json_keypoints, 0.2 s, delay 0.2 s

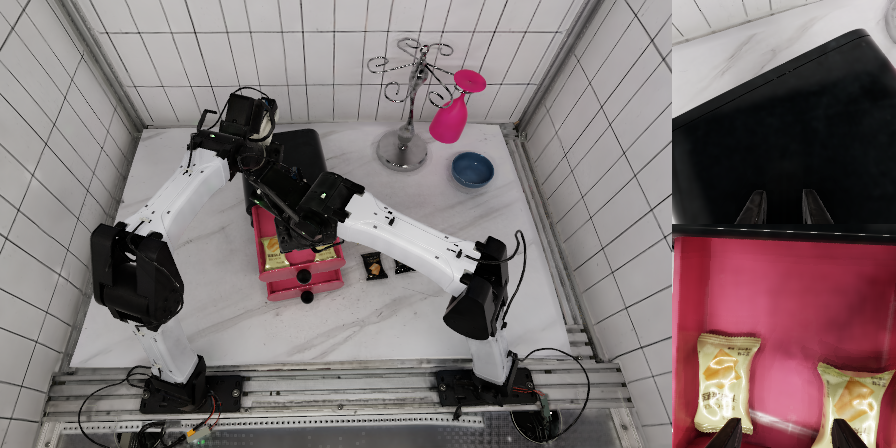R 263 77 201, 33 19 -92, 25 -96 -10, 52. L 469 149 201, 60 -19 -78, -31 -95 0, 23. Camera -109 22 884, 50 -2 -86, -3 -100 1
{"right": {"points": [223.5, 54.3, 312.5, 254.2, 111.4, 205.2, 272.4, 42.2, 197.7]}, "left": {"points": [397.3, 171.9, 293.8, 462.5, 128.3, 200.5, 475.7, 168.8, 200.5]}}

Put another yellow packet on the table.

{"right": {"points": [206.3, 90.2, 317.0, 239.5, 150.6, 212.1, 256.1, 80.0, 202.3]}, "left": {"points": [397.8, 170.3, 276.0, 457.2, 129.3, 177.9, 470.2, 169.0, 178.1]}}
